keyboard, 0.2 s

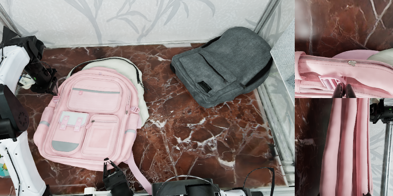R -147 725 141, -47 13 87, -7 -99 11, 40. L -389 702 418, 8 99 -8, 10 7 99, 5. Camera 789, -2 87 48, 100 2 0

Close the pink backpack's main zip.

R> x40 L> d5 w9 e3 x5
